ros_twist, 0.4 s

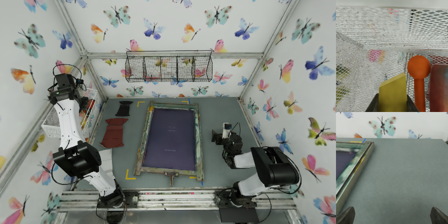R 359 -291 90, 94 3 -33, 3 -100 0, 94. L 390 518 320, 50 44 -75, 14 -89 -43, 30. Camera -112 48 870, 63 0 -78, -1 -100 0

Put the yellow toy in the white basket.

right_twist: {linear: {x: 0.000, y: 0.000, z: 0.000}, angular: {x: 0.00, y: 0.00, z: 0.00}}
right_gripper: {position: 0.094}
left_twist: {linear: {x: -0.001, y: 0.001, z: -0.001}, angular: {x: 0.00, y: 0.00, z: -0.01}}
left_gripper: {position: 0.000}
